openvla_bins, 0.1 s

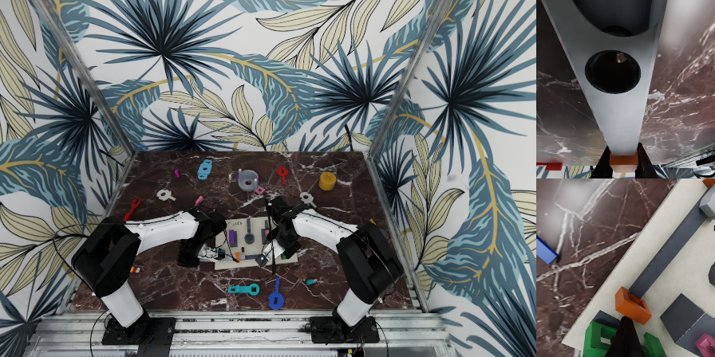R 35 254 883, -21 61 76, -67 -65 34, 0. L -286 279 867, -43 60 68, 8 77 -63, 18. Camera 890, 1 -62 -79

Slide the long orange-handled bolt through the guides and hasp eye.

128 128 128 128 128 128 0 130 128 128 128 128 128 9
